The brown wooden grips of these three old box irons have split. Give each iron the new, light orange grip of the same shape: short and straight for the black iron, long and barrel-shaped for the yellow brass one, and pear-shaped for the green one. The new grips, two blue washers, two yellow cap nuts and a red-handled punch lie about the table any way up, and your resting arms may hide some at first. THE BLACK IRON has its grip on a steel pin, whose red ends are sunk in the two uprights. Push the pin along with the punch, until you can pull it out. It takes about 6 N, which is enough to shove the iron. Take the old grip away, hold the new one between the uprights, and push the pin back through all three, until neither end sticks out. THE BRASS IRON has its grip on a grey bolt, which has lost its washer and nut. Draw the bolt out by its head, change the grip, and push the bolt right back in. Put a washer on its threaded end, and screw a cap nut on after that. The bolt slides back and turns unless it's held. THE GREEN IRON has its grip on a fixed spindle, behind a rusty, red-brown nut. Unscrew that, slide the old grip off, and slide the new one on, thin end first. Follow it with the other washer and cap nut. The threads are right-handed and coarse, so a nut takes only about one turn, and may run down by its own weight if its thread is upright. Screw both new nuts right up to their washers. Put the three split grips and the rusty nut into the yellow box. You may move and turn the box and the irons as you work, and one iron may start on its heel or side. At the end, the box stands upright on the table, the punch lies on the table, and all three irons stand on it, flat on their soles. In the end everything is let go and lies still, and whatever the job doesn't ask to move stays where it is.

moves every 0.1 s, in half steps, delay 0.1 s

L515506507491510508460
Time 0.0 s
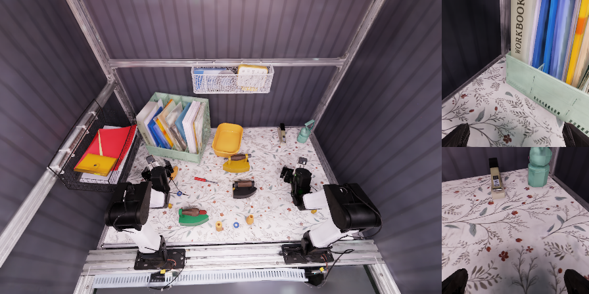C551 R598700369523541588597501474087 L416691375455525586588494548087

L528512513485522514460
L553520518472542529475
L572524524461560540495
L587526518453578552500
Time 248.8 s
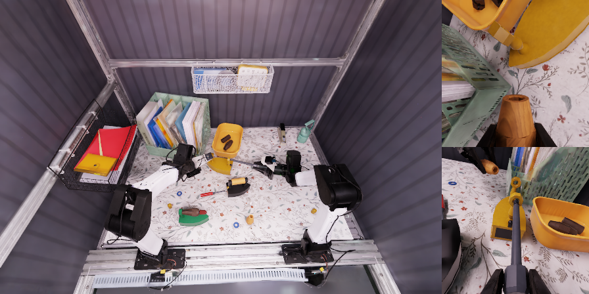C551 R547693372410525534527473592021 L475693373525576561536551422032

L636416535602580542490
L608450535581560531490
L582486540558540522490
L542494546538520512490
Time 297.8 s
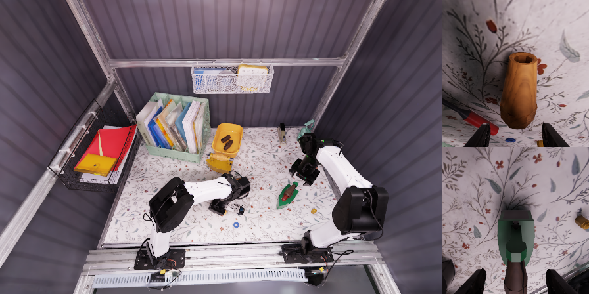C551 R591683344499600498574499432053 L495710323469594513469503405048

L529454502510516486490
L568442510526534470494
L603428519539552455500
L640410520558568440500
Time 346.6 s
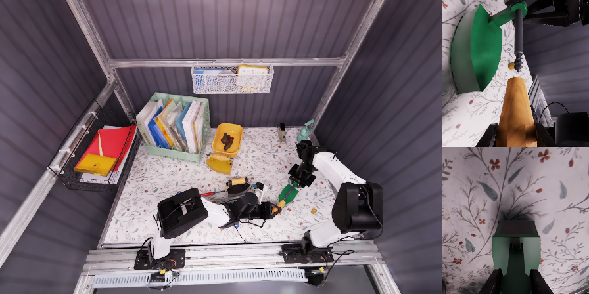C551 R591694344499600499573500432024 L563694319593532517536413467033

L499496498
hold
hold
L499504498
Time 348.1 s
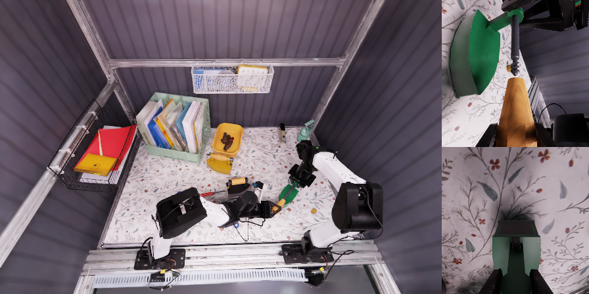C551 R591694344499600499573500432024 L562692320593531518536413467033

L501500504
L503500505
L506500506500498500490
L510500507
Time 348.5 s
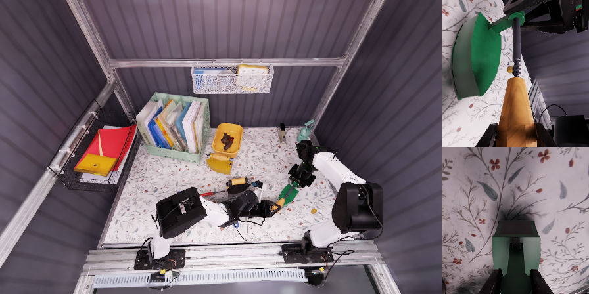C551 R591694344499600499573500432024 L562692320593531518536413467033

L512500508
L510502507
L509508505
L507510504
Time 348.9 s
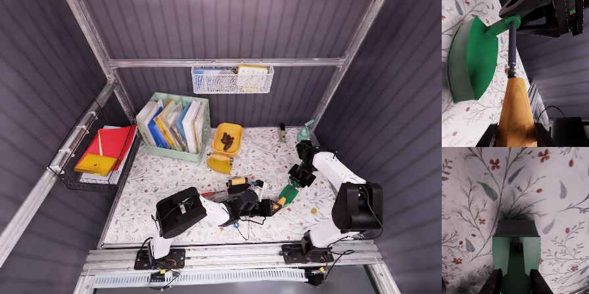C551 R591694344499600499573500432024 L563691321594530518535412467033

L507510504
L505510504
L505510504
L505508504497500497490
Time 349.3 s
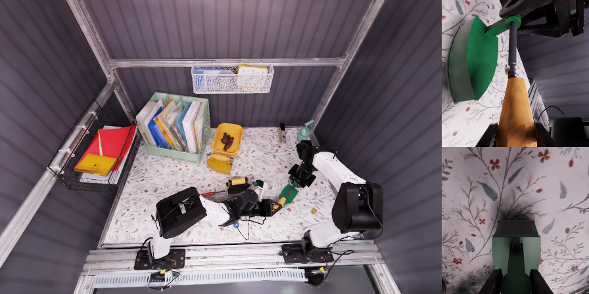C551 R591694344499600499573500432024 L563691321593531518535412467033

L508506502496500493490
L503506505494500492490
L496502505492500491490
L496494505491500489490
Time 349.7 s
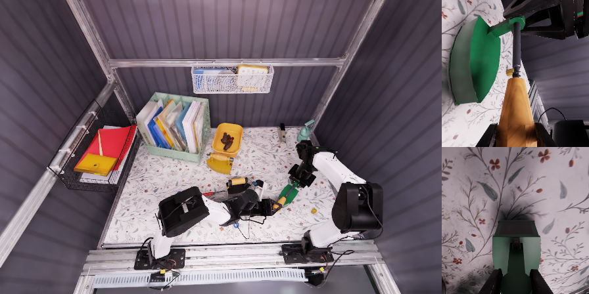C551 R591694344499600499573500432024 L563692322594530518534411469033

L497490503491500489490
L501488496491500487490
L505486491494500486490
L507488490495500484490
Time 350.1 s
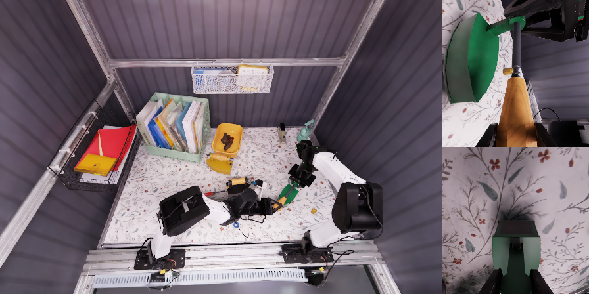C551 R591694344499600499573500432024 L564692322595528516531409474033

L508490488495500484490
L505494489495500484490
L502498494495500484490
L497502497495502484490
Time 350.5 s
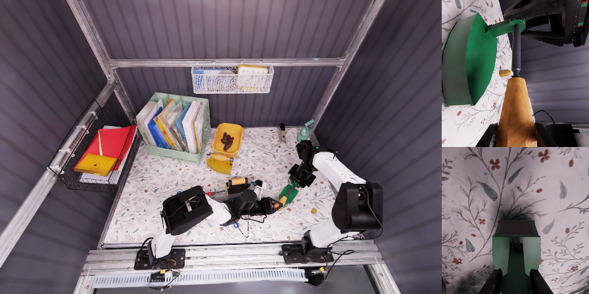C551 R591694344499600499573500432024 L565692323596524517527406478033

L491504495494502486490
L487502496491504487490
L486502498491502489490
L488496498491502489490
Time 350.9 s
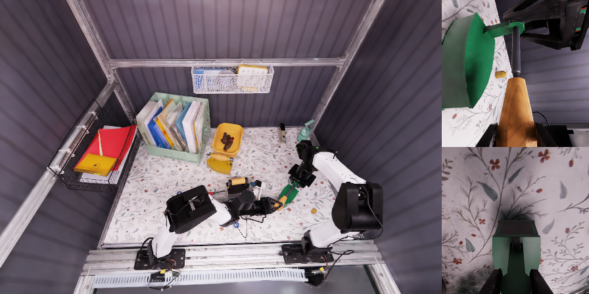C551 R591694344499600499573500432024 L565693323597518516521404481033

L488492498491500489490
L494490494491500487490
L497486491494500486490
L499490489494500486490
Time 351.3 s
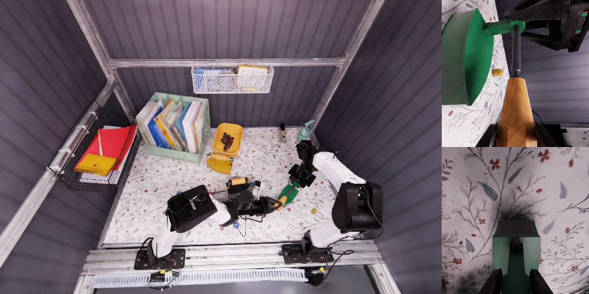C551 R591694344499600499573500432024 L564692323598516515518403487033

L500494487494502486490
L498498493495502488490
L499502498499500491490
L498502499
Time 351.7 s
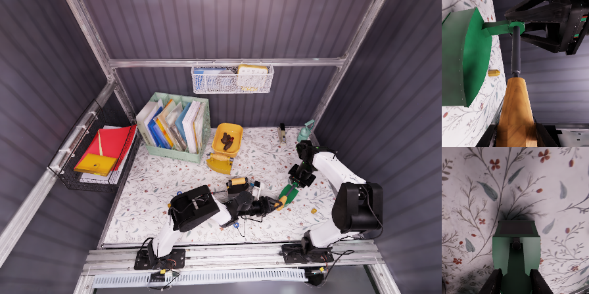C551 R591694344499600499573500432024 L565693323598512515514401490033

L498502499
L498500501
hold
hold
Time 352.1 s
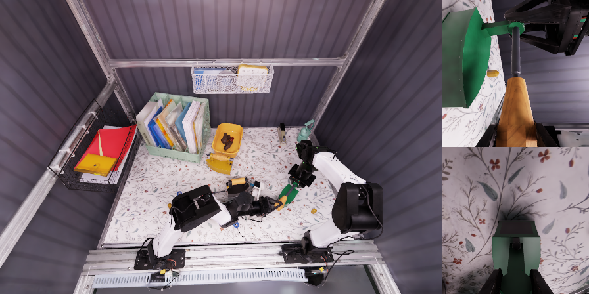C551 R591694344499600499573500432024 L565693324598511515513401490033

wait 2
L501502502
L503504503500502500490
L509502505
L510500507501502498490
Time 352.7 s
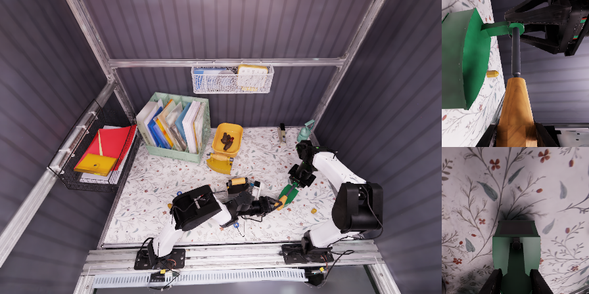C551 R591694344499600499573500432024 L565693324598510515512401490033

L509504505
L506508502
L502506501
L498506501499502502490
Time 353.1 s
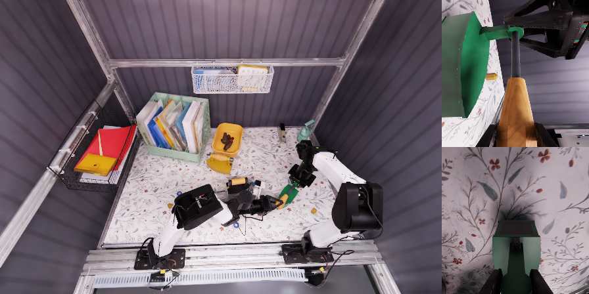C551 R591694344499600499573500432024 L566693325598509515511401489033

L498502501
L498500501
L502498499
L506494495
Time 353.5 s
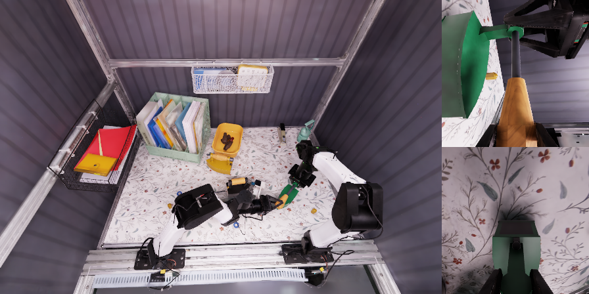C551 R591694344499600499573500432024 L566693325599509514510401489033

L508494494
L509496492
L509498490
L507502490
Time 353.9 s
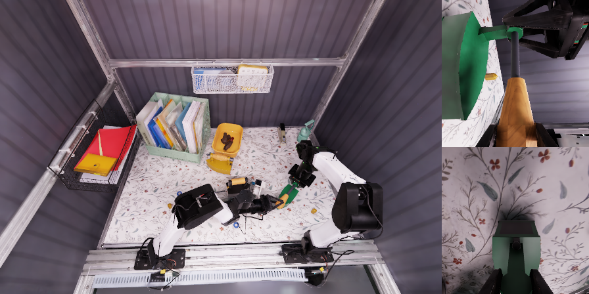C551 R591694344499600499573500432024 L567693326599509514510401489033

L505504497
L501506502
L505506506
L509504505
L514502510
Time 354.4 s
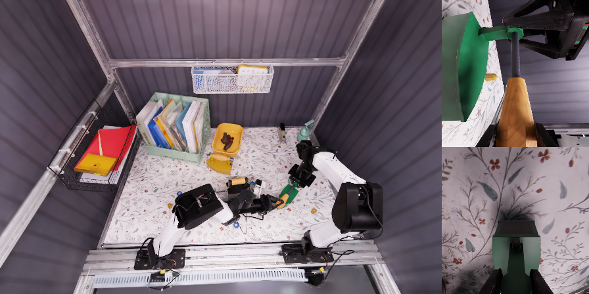C551 R591694344499600499573500432024 L567693326599509514510401489033

L517500513
L514504510
L511506505
L503506503
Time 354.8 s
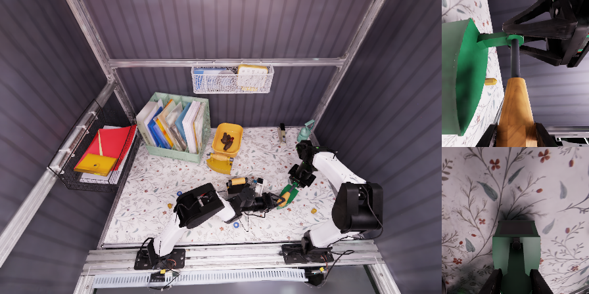C551 R591694344499600499573500432024 L569693328599509514510401489033

L499506502
L499504504
L499502504
L502500501
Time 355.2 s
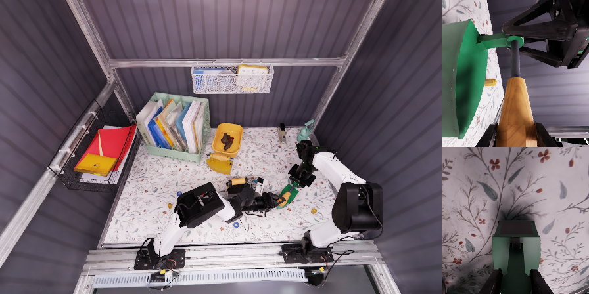C551 R591694344499600499573500432024 L569693328599509514510401489033

L505496497
L506496495
L509496492
L509498492
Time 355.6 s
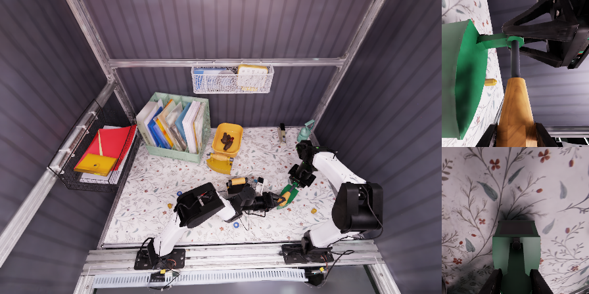C551 R591694344499600499573500432024 L569693329599509513510401490033

L511500491
L507502498
L503506503
L506506506
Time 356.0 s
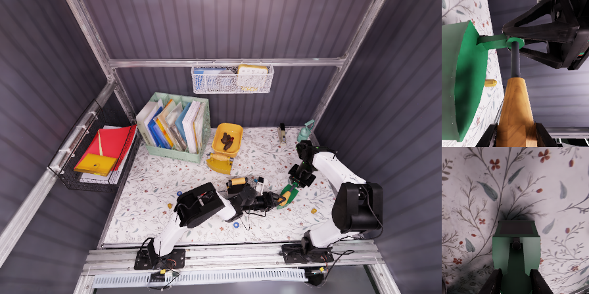C551 R591694344499600499573500432024 L570693329599509514511401490033

L509506505499500504490
L516506515
L525506522
L529506528
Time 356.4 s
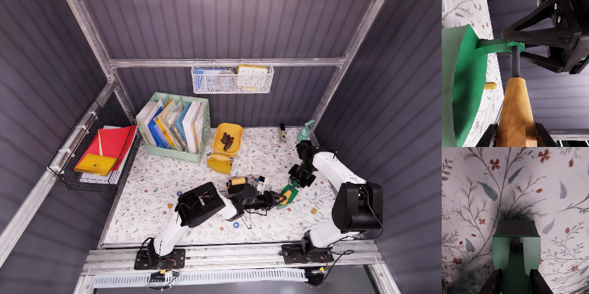C551 R591694344499600499573500432024 L572693331599509514511401490033

L528506525
L520506517
L516506515
L515504513
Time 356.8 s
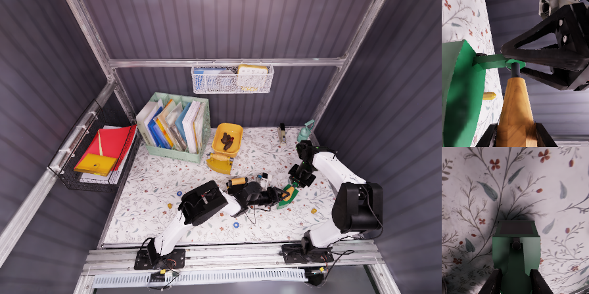C551 R591694344499600499573500432024 L576693335599509514511401490033

L515504513
L515504513
L513504512501502502490
L513502512
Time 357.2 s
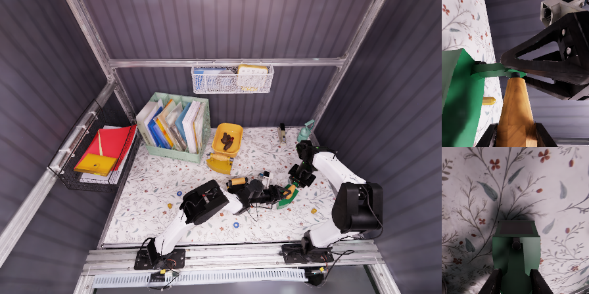C551 R591694344499600499573500432024 L578693337599509514511401490033

L512500510
L508502507
L505502504
L506502500
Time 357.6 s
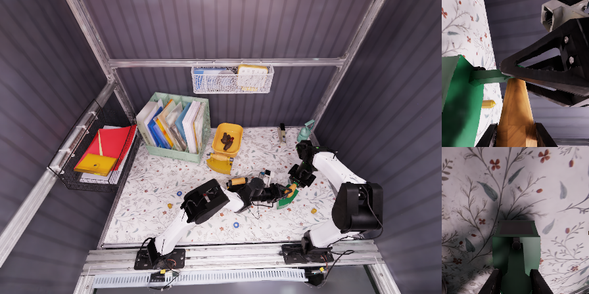C551 R591694344499600499573500432024 L579693339599510513511401490033

L506502500
L506500500
L506502502
L504502501
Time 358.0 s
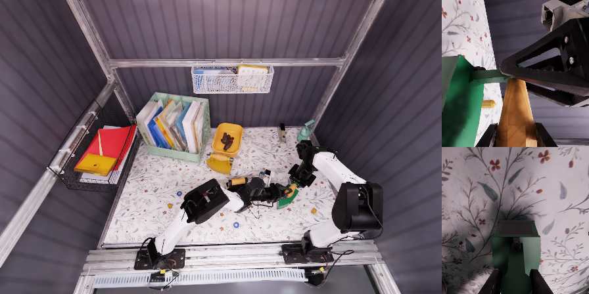C551 R591694344499600499573500432024 L579693339599510513511401490033

hold
hold
hold
L502500501500498500514
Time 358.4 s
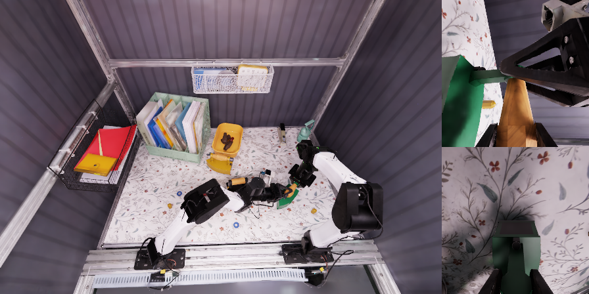C551 R592694344499600499573500432024 L580693339599510513511401490033

L502500501500498500514
L501502498500498500511
L495512494
L494512494
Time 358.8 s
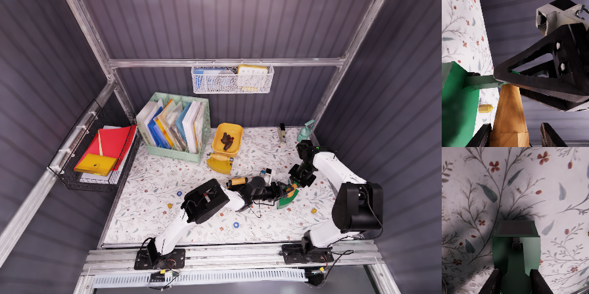C551 R592694344499600499573500432024 L580691340599509514510401489046

L494512494
L488508484500500500500
L482498476501500496500
L461496457501500498509
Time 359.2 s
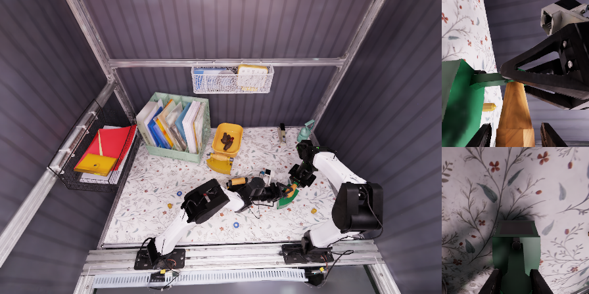C551 R592694344499600499573500432024 L579694339598510515512401490046

L448486438501502498509
L428476428491500510505
L420466427486500519500
L397446446477492528500
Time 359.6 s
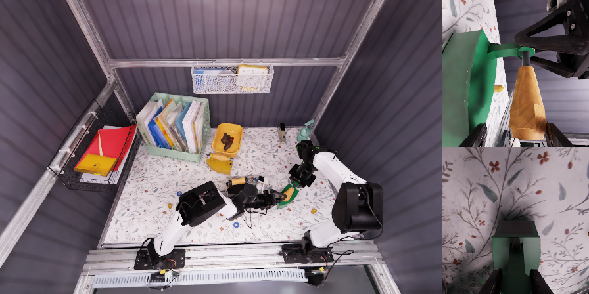C551 R592694344499600499573500432024 L569696330598514515516402492054

L379426465471486533500
L350436492462474541500
L326468508455466553500
L309520536444454567500
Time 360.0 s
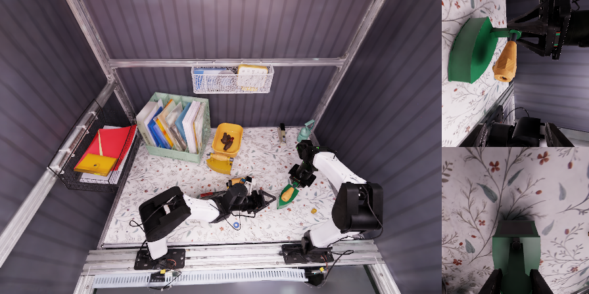C551 R592694344499600499573500432024 L550681325594528519528404503054

L301560544435448576500
L302578546428444578500
L306570546427440576500
L310554540430440566500
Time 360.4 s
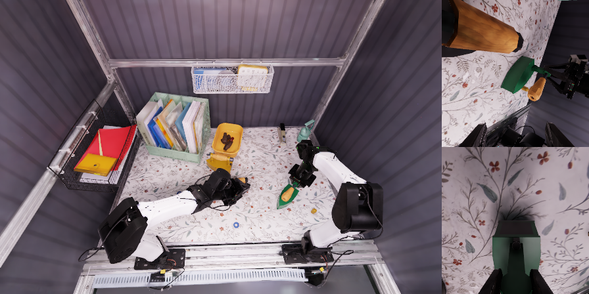C551 R592694344499600499573500432024 L522684336573560532549421536054

L310544532432440559500
L307552516432438552500
L308560504431438548500
L311568490433438540500
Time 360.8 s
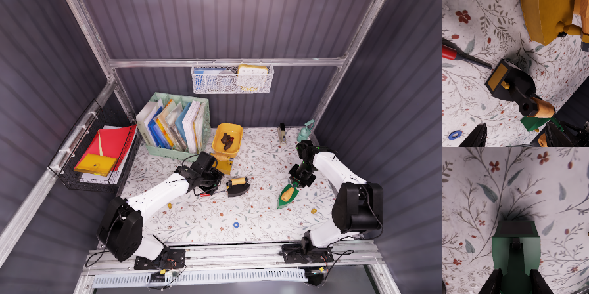C551 R592694344499600499573500432024 L494688348544584531548449572054

L315564483438438533500
L319560476442436526500
L325556476446436519500
L349548473454442513500
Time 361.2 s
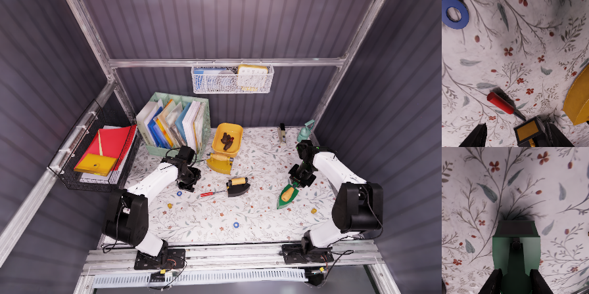C551 R592694344499600499573500432024 L463700350522596517524478594054

L373542470459450511500
L418524469469464505500
L449512470476476503500
L477500472483486501500
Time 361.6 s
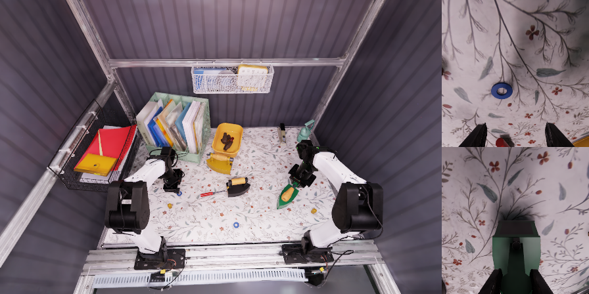C551 R592694344499600499573500432024 L443708349514599507501493600054

L489494474485490502500
L495492475487492500500
L495492475487494500500
L495494475487494500500
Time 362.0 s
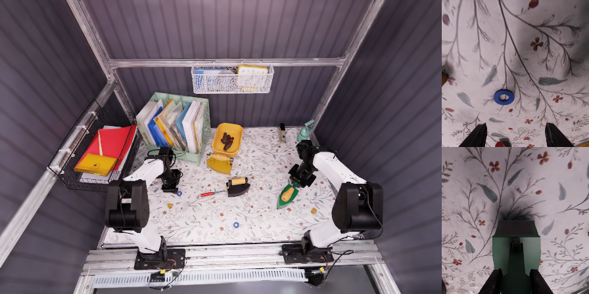C551 R592694344499600499573500432024 L442708349514599506498495600054

L495494475487494500500
L497494476489494501500
L498496480491496501500
L498498485494498500500
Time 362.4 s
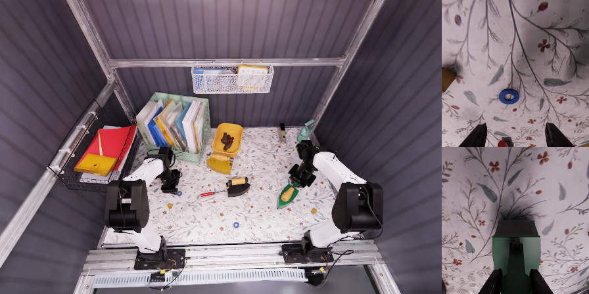C551 R592694344499600499573500432024 L441707347514599503496498600054

L500496494
L501496498
hold
hold
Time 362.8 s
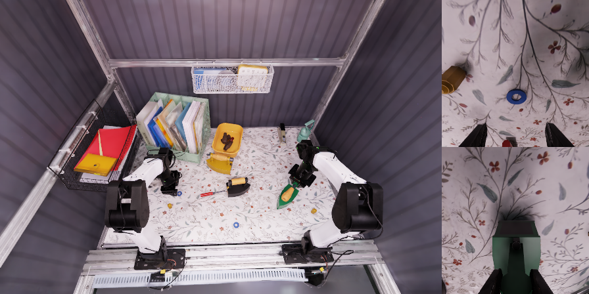C551 R592694344499600499573500432024 L441707345514599500496501600054

hold
L503508509504500499500
L505520516508500500500
L509542513506500500500
L511566505
L512572495498502501500
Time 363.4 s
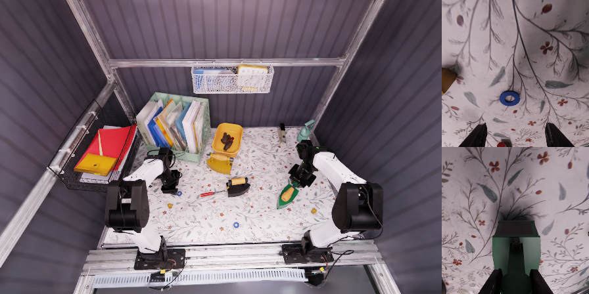C551 R592694344499600499573500432024 L441709347514599503495498600054

L512568495
L511548497498502499500
L509534499
L507526496
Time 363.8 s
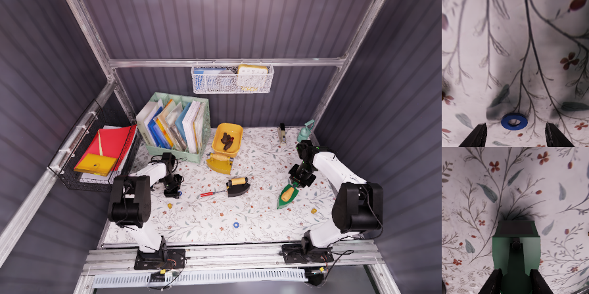C551 R592694344499600499573500432024 L442717346513599501495499600054

L506520494
L507518492
L507518492
L507518492
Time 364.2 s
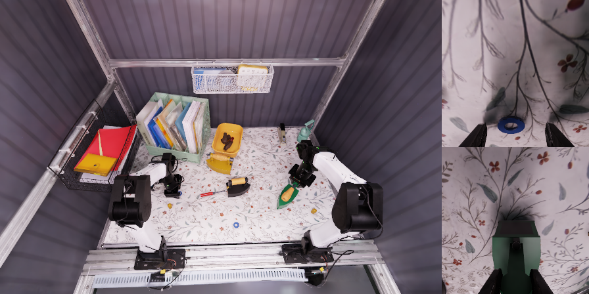C551 R592694344499600499573500432024 L442718347513599502494499600054

L507518490
L507514492496502501466
L506508495498502499466
L503506497498502499482
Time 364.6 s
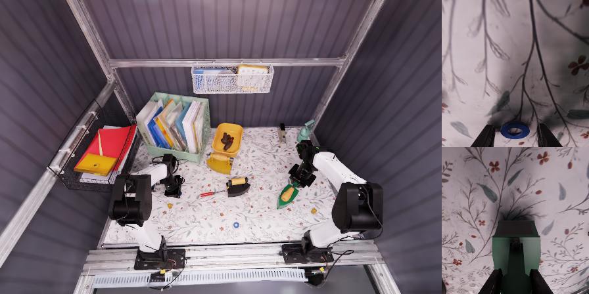C551 R592694344499600499573500432024 L443719346514599501495500600033

L501506496498502499495
L501504498498502499495
L501504498498502499495
L502492488494500500505
L500478479489500501500
L508450488499512504500
L515422500510524507500
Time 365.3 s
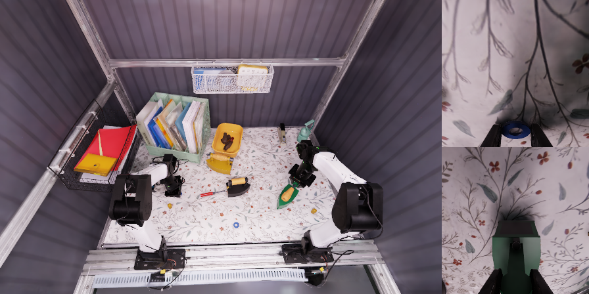C551 R592694344500600499573500432024 L443719344513599499495502600027

L548406513534554512500
L578400513552578516500
L604410502560596516500
L611426494561602519500
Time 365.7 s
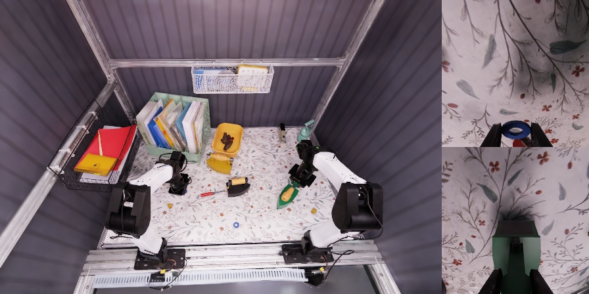C551 R592694344500600499573500432024 L454708345510599509524489596027

L614438497568602518500
L620436505574602516500
L633430511582600512500
L641424518589598508500
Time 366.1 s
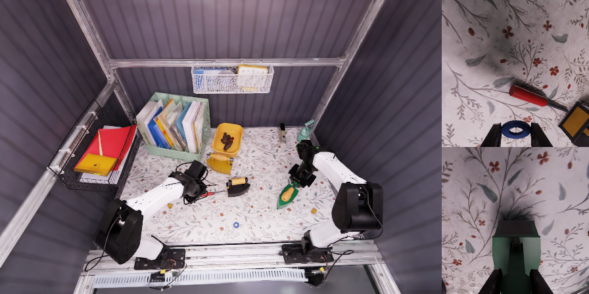C551 R592694344500600499573500432024 L476702340514595529573470562027

L656418516597594503500
L667412515603590498500
L681404511609580491500
L689394510613572486500
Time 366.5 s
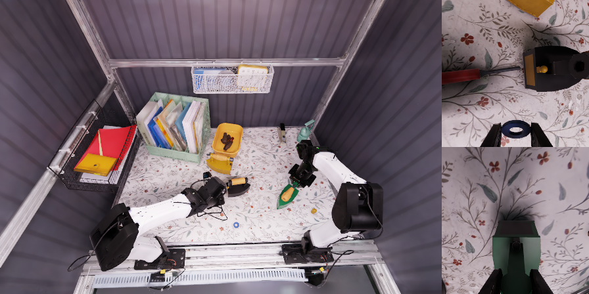C551 R592694344500600499573500432024 L501697334533581549592462501027

L691402504612560482500
L689402499609550479500
L685408496606536474500
L683406491603526471500
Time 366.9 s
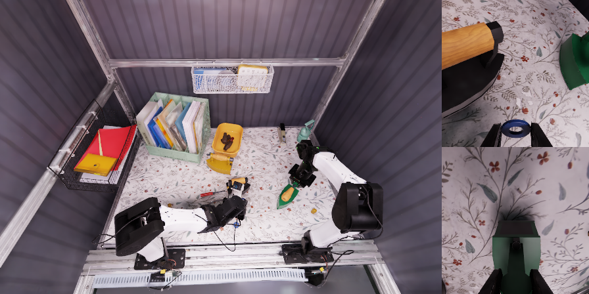C551 R592694344500600499573500432024 L530696327555556561582474450026

L683418491593516468500
L682420493584510465500
L645420511561502464500
L608424529543498469500
